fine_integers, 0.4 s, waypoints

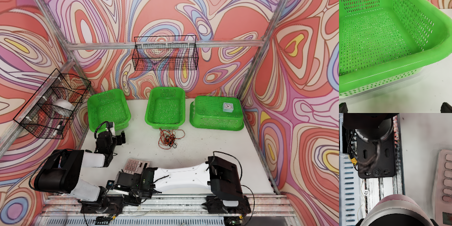R 33 153 116, 4 49 -87, 100 -7 0, 60. L 376 313 83, 90 12 -42, 10 -99 -8, 91. Camera -122 -52 853, 65 3 -76, 0 -100 -3
3270,15253,11576,-20122,-18701,-5315,5974,37554,31287,8292,-25525,-668,-16168,9060

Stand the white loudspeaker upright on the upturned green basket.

17092,7948,17299,-23520,-15308,-6048,5475,37563,31289,8305,-25521,-670,-16173,9060
